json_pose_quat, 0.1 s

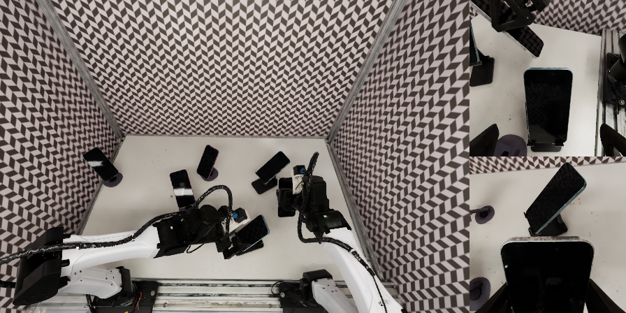R 297 -244 182, 73 20 -65, 13 -98 -15, 71. L 158 -75 179, 27 -80 -54, -95 -31 0, 98. Camera -96 -47 869, 63 0 -78, 1 -100 1
{"right": {"position": [0.297, -0.244, 0.182], "rotation": [0.095, -0.908, -0.030, -0.406], "gripper": 0.071}, "left": {"position": [0.158, -0.075, 0.179], "rotation": [0.282, 0.710, -0.513, 0.391], "gripper": 0.098}}

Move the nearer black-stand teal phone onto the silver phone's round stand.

{"right": {"gripper": 0.060}, "left": {"position": [0.168, -0.102, 0.162], "rotation": [0.283, 0.709, -0.513, 0.392]}}
